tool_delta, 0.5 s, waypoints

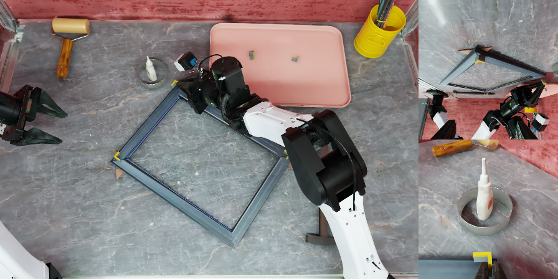R -59 796 501, -74 44 52, 57 -1 82, 2. L -308 685 325, 66 75 -1, 0 1 100, 54. Camera 836, 1 92 40, 100 -1 0

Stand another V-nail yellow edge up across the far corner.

R488499505501499500498 L500500500500500500501
